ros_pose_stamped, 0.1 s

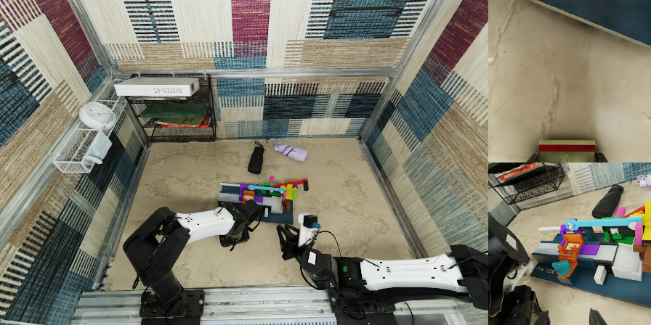R 181 -57 168, 87 43 -26, 30 -86 -42, 29. L 207 112 16, 15 5 -99, 23 -97 -2, 35. Camera -109 69 863, 63 0 -78, -2 -100 -1
right_pose: {position: {x: 0.1813, y: -0.0572, z: 0.1676}, orientation: {x: -0.793, y: -0.005, z: -0.548, w: 0.266}}
right_gripper: {position: 0.0292}
left_pose: {position: {x: 0.2068, y: 0.1116, z: 0.0165}, orientation: {x: -0.990, y: -0.116, z: -0.078, w: 0.018}}
left_gripper: {position: 0.0353}

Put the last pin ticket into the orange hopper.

right_pose: {position: {x: 0.1813, y: -0.0572, z: 0.1676}, orientation: {x: -0.793, y: -0.005, z: -0.548, w: 0.267}}
right_gripper: {position: 0.0290}
left_pose: {position: {x: 0.2092, y: 0.1081, z: 0.0347}, orientation: {x: -0.990, y: -0.117, z: -0.080, w: 0.014}}
left_gripper: {position: 0.0321}
